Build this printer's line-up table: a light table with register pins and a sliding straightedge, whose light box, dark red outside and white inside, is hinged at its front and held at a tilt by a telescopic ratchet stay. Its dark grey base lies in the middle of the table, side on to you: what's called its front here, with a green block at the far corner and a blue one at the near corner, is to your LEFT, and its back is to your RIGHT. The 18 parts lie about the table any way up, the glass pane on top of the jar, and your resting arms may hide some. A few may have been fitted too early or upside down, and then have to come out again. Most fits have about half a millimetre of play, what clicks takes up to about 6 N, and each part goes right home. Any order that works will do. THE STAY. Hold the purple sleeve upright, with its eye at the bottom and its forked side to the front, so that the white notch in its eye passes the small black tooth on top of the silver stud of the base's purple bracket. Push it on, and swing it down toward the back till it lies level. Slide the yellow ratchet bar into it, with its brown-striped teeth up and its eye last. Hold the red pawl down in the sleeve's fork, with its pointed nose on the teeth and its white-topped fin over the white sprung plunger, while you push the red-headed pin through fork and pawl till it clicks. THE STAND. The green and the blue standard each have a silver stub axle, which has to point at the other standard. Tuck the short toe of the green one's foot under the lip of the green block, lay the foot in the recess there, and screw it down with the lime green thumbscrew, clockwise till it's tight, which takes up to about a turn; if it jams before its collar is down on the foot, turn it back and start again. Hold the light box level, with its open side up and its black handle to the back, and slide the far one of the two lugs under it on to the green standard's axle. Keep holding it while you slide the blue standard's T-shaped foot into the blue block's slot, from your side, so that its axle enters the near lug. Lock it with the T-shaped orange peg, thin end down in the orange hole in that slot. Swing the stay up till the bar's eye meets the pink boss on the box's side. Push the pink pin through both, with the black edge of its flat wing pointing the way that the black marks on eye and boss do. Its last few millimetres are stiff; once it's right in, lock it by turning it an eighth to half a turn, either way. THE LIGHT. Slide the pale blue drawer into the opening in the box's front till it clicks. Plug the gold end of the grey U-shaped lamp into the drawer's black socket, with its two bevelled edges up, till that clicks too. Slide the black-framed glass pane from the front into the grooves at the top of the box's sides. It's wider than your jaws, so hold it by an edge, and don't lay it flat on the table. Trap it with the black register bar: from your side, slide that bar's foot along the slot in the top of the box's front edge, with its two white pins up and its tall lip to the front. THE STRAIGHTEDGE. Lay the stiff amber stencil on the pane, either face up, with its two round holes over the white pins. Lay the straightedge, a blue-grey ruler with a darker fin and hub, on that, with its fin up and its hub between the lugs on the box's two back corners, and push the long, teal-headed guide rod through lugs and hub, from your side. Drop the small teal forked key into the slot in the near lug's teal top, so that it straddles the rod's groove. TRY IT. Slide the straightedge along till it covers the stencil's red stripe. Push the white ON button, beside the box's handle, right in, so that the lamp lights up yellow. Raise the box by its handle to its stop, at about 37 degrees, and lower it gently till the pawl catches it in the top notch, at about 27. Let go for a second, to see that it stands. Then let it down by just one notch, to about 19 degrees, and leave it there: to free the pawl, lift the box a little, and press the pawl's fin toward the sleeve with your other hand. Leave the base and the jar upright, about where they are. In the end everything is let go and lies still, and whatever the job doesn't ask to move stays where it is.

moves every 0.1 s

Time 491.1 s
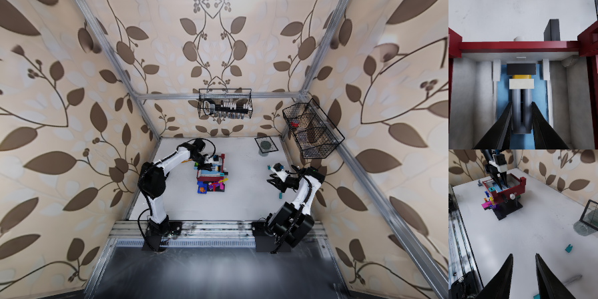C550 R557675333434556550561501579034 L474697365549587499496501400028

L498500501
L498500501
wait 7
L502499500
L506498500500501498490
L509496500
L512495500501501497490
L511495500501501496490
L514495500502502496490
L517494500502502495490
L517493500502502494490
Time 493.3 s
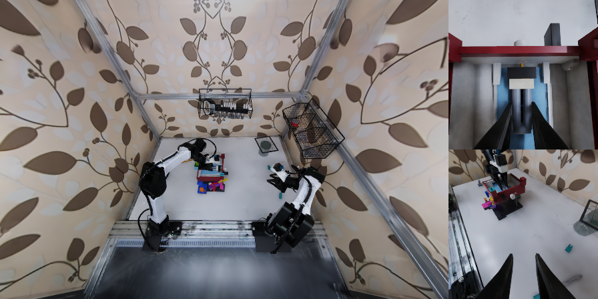C550 R557675333434556550561501579034 L475697365549587499497500400028

L519492499502503493490
L518492499502503493490
L519492499502503493490
L519492499502503493490
L519492499502503493490
L518492499502503493490
R501503508504497490500 L508496500501501497527
R503506515507493481500 L499500500500500501527
R507509525514491468500 L499500500500500501523
R512511532519490460500
R517513539525496457500 L492489500
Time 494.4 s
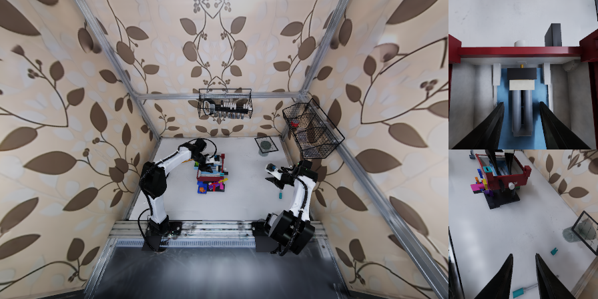C550 R556678338445566551547474584034 L475698365549587498497500400053

R520515543528501459500 L486478500
R524515547531506461500 L475466496500498499500
R527509553534508462500 L464459492499495498500
R528504557534511463500 L447454479498489493500
R529499560535513465500 L438448468499484488500
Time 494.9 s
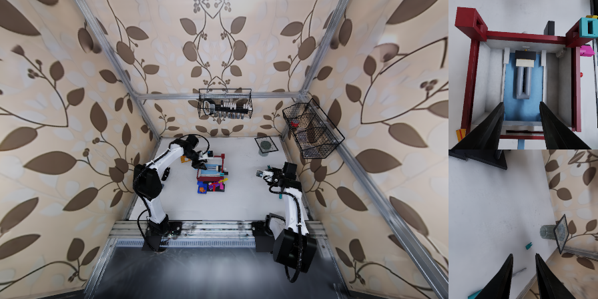C550 R559691350474566570524434571034 L463688365550586502506499400053

R530494561534516467500 L431451458500480484500
R531490560534518469500 L432457457501478483500
R530487559532521473500 L436468460502478482500
R530484557532523476500 L441476462503478482500
R529479553532524479500 L447484465504481483500
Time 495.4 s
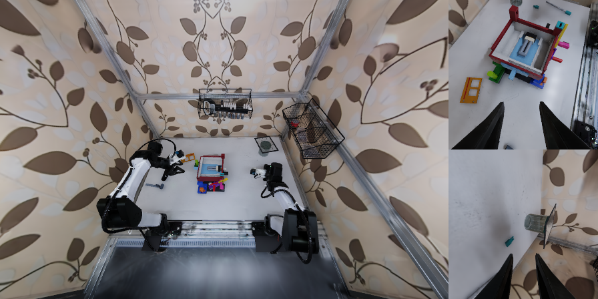C550 R565702368504553585508415552034 L431674352560576526542498409053

R527476548532524483500 L453488466506483485500
R525472542531522487500 L459491469508486486500
R522470537531521489500 L463494470509487488500
R520469532529519492500 L468496472511488489500
R517469529528518493500 L471497473511489490500
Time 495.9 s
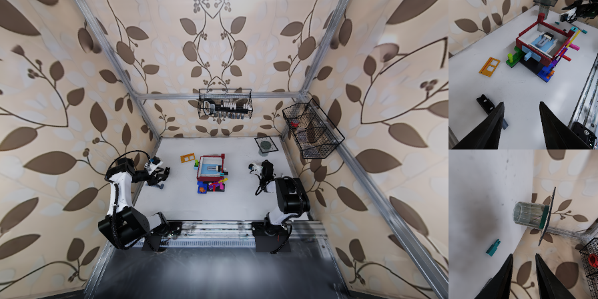C550 R571708381528535589502407536034 L408673343557565550566499425053

R516467528528517495500 L487496480509495493500
R514466529528516496500 L502494487507500495500
R513469527527516497500 L513494492505504496500
R512471524526516498500 L512495493504503496500
R511474522524516499500 L510496494503503497500
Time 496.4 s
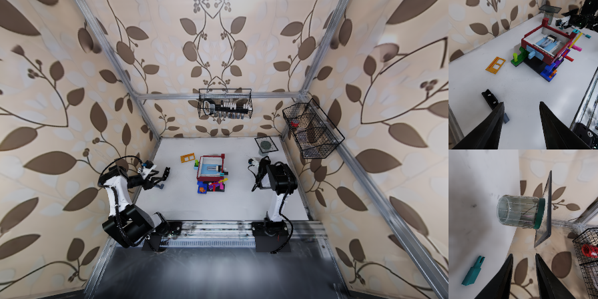C550 R574708392543518588502402519034 L405673340557560556569501428054

R511476520523515500500 L509496495502502497500
R509476512520512500500 L508497496502501497500
R507477505516509501500 L505498497
R504478499513506501500 L503499498
R503479499511504501500
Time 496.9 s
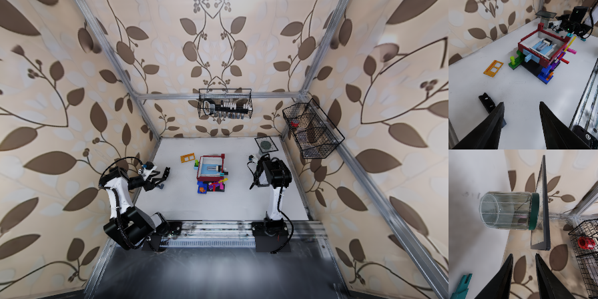C550 R577707396551509586502400509034 L407672339560557556568501427054

R501482500510503501500
R501483500509503501500
R501485500508503501500
R501488500507502500500
R501492500505501500500
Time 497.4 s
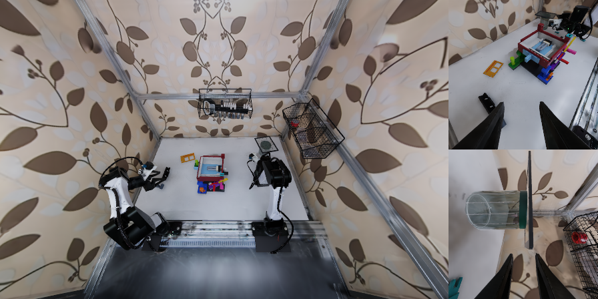C550 R577703397553503585502400501034 L407672339560557556568501427054

R500497500
hold
hold
R499502501
R499502501
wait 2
R503501507
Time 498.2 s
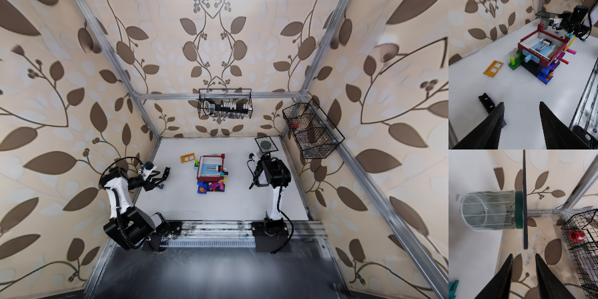C550 R577702397554501584502400499034 L407672339560557556568501427054

R506500513499500500500
R506501512
R508504511497501500500
R509508508496501500500
R511508509496501500500
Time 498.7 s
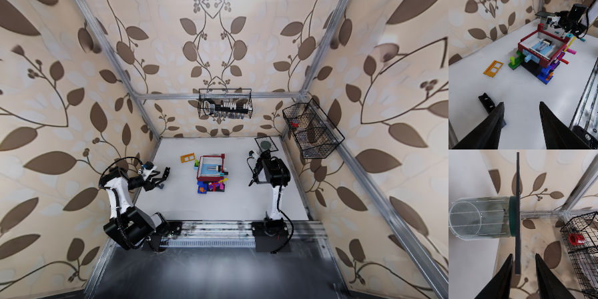C550 R577700402554499584502400497034 L407672339560557556568501427054

R510507505496500500500
R509507505497500500500
R508506506497499500500
R509505508
R509505508
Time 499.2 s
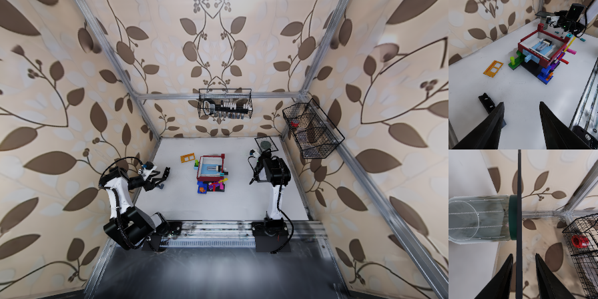C550 R579701404554499584502400498034 L407672339560557556568501427054

R507506505
R505507503497500500500
R505507501497500500500
R505505501
R505505500
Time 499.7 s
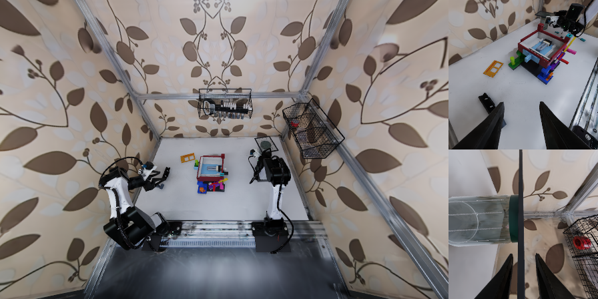C550 R580701405554500584502400498034 L407672339560557556568501427054

R505504500
R504503500
R502502500
hold
hold
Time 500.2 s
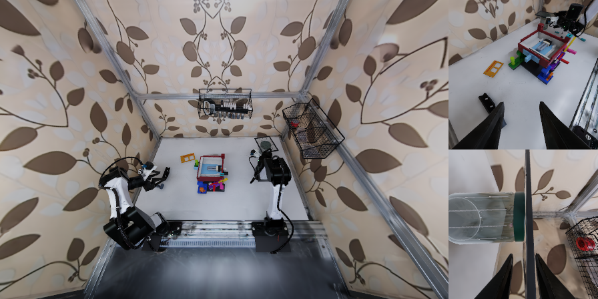C550 R581703405554502584502400501034 L407672339560557556568501427054

hold
hold
hold
R501499500500500500466
R501499500500500500466
R500499500500500500487
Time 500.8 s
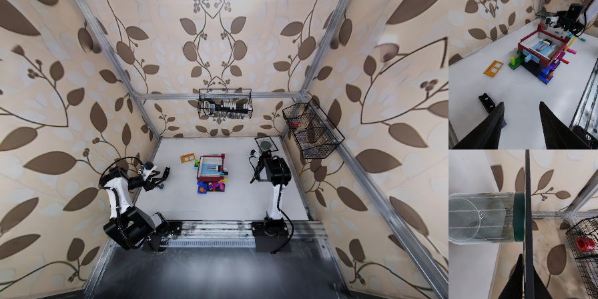C550 R581702405554502584502400501004 L407672339560557556568501427054

hold
hold
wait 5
R499487499 L510497504506506507471
R499475499 L520493507513511514471
R481462492502493499497 L533487510522518522485
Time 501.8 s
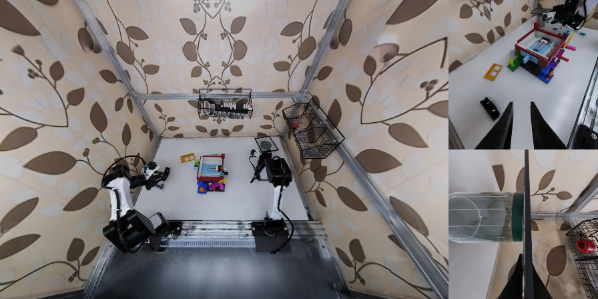C550 R581701405554504584502400504004 L412671339560558555561511421025

R464452485505486498497 L539483512529520526500
R446448478508479497497 L540482516535520526500
R431447477509474497497 L538482521538519525500
R426448476510471496497 L536480525541518522500
R427449474511471496497 L537475529545517520500
